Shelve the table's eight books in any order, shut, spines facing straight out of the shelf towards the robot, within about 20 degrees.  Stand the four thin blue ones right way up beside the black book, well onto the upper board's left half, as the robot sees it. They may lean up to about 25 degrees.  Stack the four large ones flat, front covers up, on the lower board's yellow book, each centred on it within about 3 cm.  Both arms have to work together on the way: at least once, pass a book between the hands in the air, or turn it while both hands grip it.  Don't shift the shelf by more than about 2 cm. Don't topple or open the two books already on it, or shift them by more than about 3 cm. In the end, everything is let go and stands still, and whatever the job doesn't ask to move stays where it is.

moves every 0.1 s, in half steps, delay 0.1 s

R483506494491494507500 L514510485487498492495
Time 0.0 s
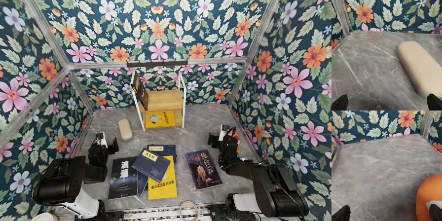C546 R573681373507536593599504491094 L405685367484528595599500516094

R463512490483486512500 L525518471476496483495
R449514486478482518500 L537522460466494478492
R437506489477478522500 L538528452461492473494
R429500490477474526493 L545526445457492471487
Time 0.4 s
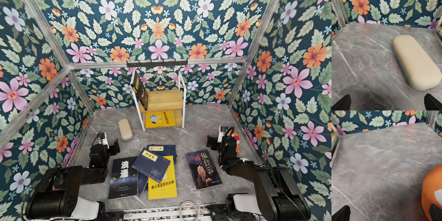C546 R569685370502545589600507495094 L410686364487537592599495516086

R425498489475474527493 L553512444457494469490
R437494491479478524500 L543496457469494474495
R435492489479476524500 L547492455471494473490
R433490486477476526500 L554500450467496470490
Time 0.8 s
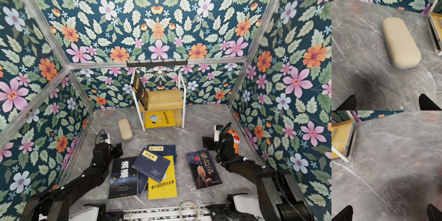C546 R560686369487555583598517504087 L418685357493552585597485518073

R439486489481478524500 L549498455471498473494
R433484488481476526493 L551490456473496471489
R427488484477474528493 L558490452469496468490
R437490487481478522500 L551492459475498473495
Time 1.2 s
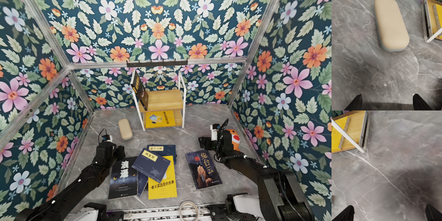C546 R553685367473561575595528512083 L427685350500564577595475520058

R435492487479476524500 L555490458473498471490
R431498484475476523500 L562496453469498468490
R439496487477478522500 L557494460475500471494
R431492484477476524493 L563490457473500469490
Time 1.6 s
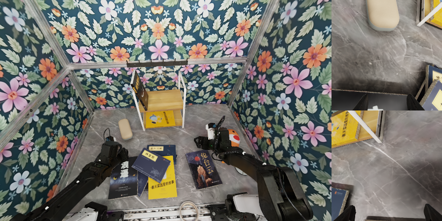C546 R544685365460565565590539518081 L436685344509573568591466524046

R428492482475474525493 L566492451472498467490
R437492485477478522500 L555488460477498471494
R436492483477476524500 L557498456473498471489
R434492480475474525500 L558506450467498470490
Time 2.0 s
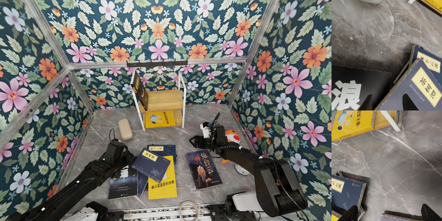C546 R536685363448566553584549522074 L446686338520579558586458527034

R440492483477476524500 L551506456471498473495
R434490480475474525493 L565502457471500469490
R428488476473472527493 L575498460472500465490
R438488479477476524500 L564494469477500469494
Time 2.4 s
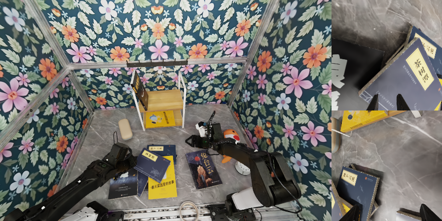C546 R529685362437566541577559524070 L454688331530583548581451534019

R434490476475474523500 L566498467478500467491
R430490474473472525500 L572502466476500465492
R440490479475476523500 L564504471481502472500
R434488476473474525492 L554518472483502476500
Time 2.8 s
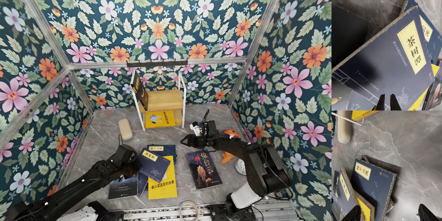C546 R520685360427563526568569525068 L463689326542582538574445539007

R431488472469472529492 L543528475484500478500
R419488471466468530493 L531542477486500484492
R415488466462466534500 L518544486489500491493
R416486462462464534495 L509534491493500495500
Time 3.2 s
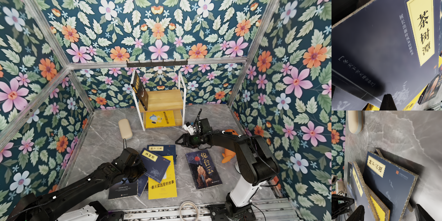C546 R511686359418557510557578524059 L468694322547582532570443543000

R418484462460464534500 L503524490494502499500
R417482468464464534494 L501520488494502501500
R421480471466466534500 L498520486492502501500
R442480475473474527500 L498520486492502501500
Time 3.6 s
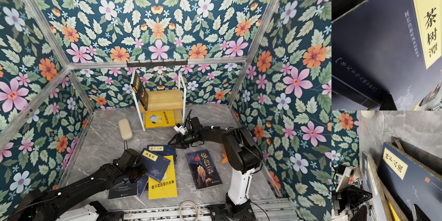C546 R499686357412545489543588519052 L469696323548581533569442543000

R452488476477480522500 L496520483492502501500
R458494479482484518500 L496520483492500503500
R458500481484486516500 L494520483492500503500
R461500486488488515500 L494518483492500503500
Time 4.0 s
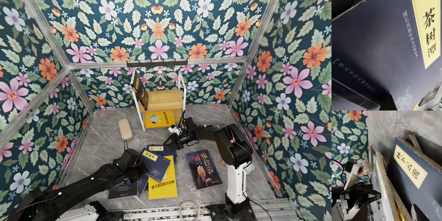C546 R492687355410537478534593515051 L469696323549581533568441543000

R467498488491490511500 L494520483492502503500
R473494491493492509500 L494520483491502505500
R475496489495492509500 L494520483491502505500
R477500487493494507500 L494518483491500505500
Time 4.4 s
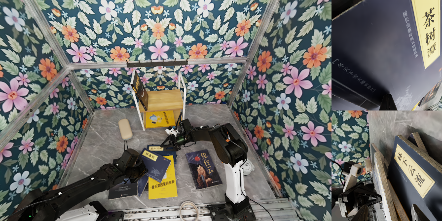C546 R488689354410535475532594513051 L470696323549580533568441543000

R478502485493494507500 L492520483491500505500
R478506481491492505500 L492520483491500505500
R484508482491492505500 L492520483491502505500
R490508483492494503500 L492518483491502505500
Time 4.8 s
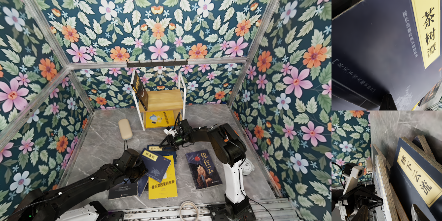C546 R486689354409534475531594513051 L470696323549580533568441543000

R493502487491494505500 L492518483491500505500
R493498487493494505500 L492518483489500505500
R493500487493494505500 L492518483491500505500
R494500485493494505500 L492518483491500505500
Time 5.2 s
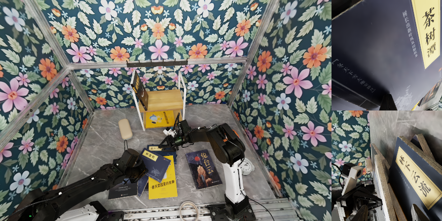C546 R485690354409533474531594513051 L470696323549580533568441543000

R495500487494494503500 L492518483491500505500
R497498490496496504500 L492518483491502505500
R499498494 L492518483491502505500
L492518483491502505500
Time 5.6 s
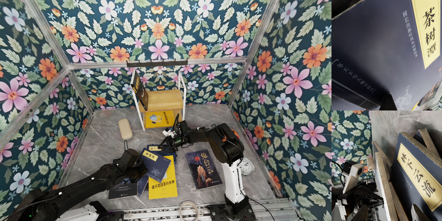C546 R485690352409531472529595511051 L470696323550580533568440543000

L492518483491500505500
L492518483491500505500
L490518483491500505500
R488512497500502498495 L490518483491502505500
R479524494500504498495 L490518483491502505500
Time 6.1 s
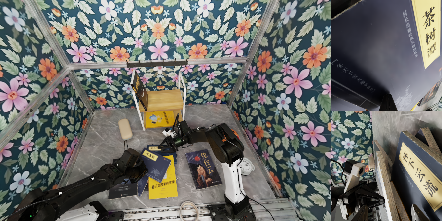C546 R485689352409530471528595511050 L470696323550580533568440543000

R469528492 L490518483491500505500
R464528494501506494500 L490518483491500505500
R464518500503508494500 L490518483491500505500
R463510504505510494500 L490518485491500505500
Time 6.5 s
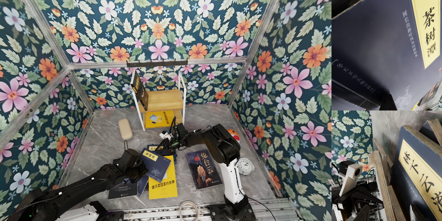C546 R480692349410529469528596509047 L470696323550580533568440543000

R461506506507510495500 L490518483491500505500
R459506507507510495500 L490518483491500505500
R456502511508510497500 L490518483491500505500
R452496517510510499500 L490518483491502505500
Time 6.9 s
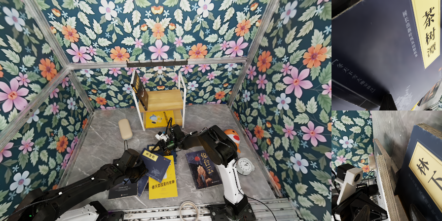C546 R473692347410530469528596510046 L470696323550580533568440543000

R453496507506506501500 L490518485491500505500
R454496495502502500500 L490518485491500505500
R470496499 L490518485491500505500
R480494502502502502500 L490518485491500505500
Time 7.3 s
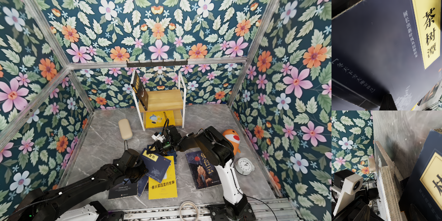C546 R468692346409529470527596511046 L470696323550580533568440543000

R486492500501502506485 L490518485491500505500
R492492503501502508485 L490518485491500505500
R494488499501500510474 L496492500500498502500
R494482495500500514481 L502466514506498499500
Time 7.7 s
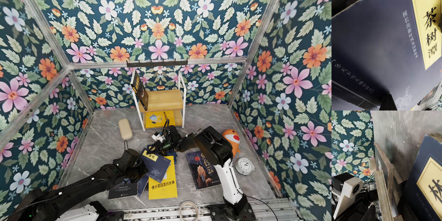C546 R468693347409528471527596508028 L470696323550580533568440543000

R495480493500498514489 L507452525512496497500
R497488494495500509484 L507434513508498497500
R494490495495500509485 L508414503509500493500
R496494496494502503491 L499398492507500495500
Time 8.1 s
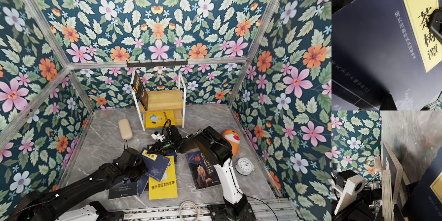C546 R467690347407522470519598510009 L470692323550579534567439542000

R498492496498500502492 L486396480
R500490500502502502492 L486414482
R500490502502502502492 L477422471
R500490502 L468434460
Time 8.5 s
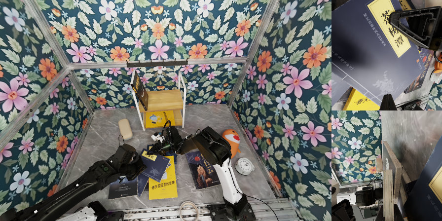C546 R467691346407521469519598507008 L469680321552578535567437541000

R500490502 L470436464
R500472502502500504492 L475446471502500498500
R500460502501500506492 L480462478
R500448502501500508492 L482472480500500502500
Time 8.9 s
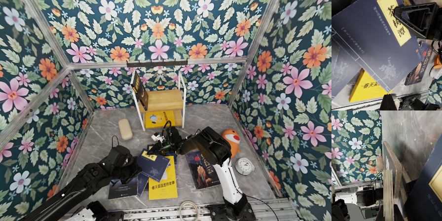C546 R467691346407520469519598506008 L465675315551579534567439542000

R500442502503500510492 L488470485
R500436502505500511492 L489468491502500498500
R500436504505500511492 L493466495
R500440504507500511492 L494464497506500497500
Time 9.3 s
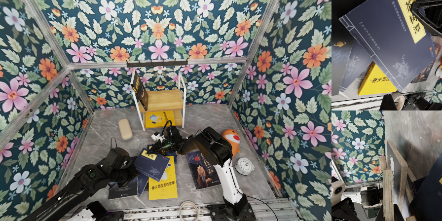C546 R467687345407518469518598503008 L462676312548582531569443544000

R500446504505500511492 L496464496507500495500
R500448504505500511492 L498462498507500495500
R502450504505500509492 L498462500507500495500
R502454504507500509492 L500464502509500495500
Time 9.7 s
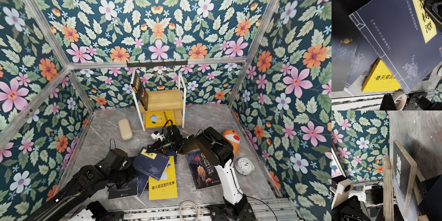C546 R467684345406515469515599502008 L461676310547583530570444545000

R501456506509502507492 L501464506509500493500
R501462506509502507492 L503464506509500493500
R501464506507502505492 L503464508509500493500
R501466506507502505492 L505464507509500493500
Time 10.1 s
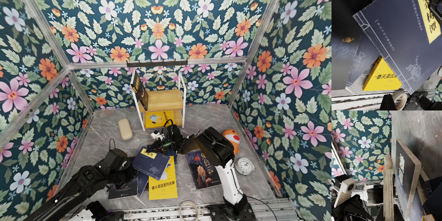C546 R467683345406514468514599502008 L461675310547583529570444545000

R501466506507502505492 L503468506509500495500
R501472506507502505492 L502480504506500497500
R501484506 L500494502
R501498506
